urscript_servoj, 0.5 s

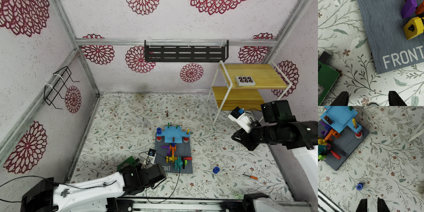R joints 6 65 81 -79 -17 -28, 227 -230 285, 41 32 -86, 62 -78 0, 15. L joints -67 62 31 -40 -24 -45, 149 136 80, 50 -12 -86, -30 -95 -5, 46. Camera -74 76 833, 65 2 -76, 2 -100 -1
servoj([0.1054, 1.1312, 1.4062, -1.3846, -0.3000, -0.4942]) # right
rq_move(212) # right
servoj([-1.1611, 1.0846, 0.5496, -0.7052, -0.4200, -0.7788]) # left
rq_move(127) # left

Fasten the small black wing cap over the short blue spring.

rq_move(214) # right
servoj([-1.2005, 1.0496, 0.5517, -0.8693, -0.2458, -0.8143]) # left
rq_move(125) # left
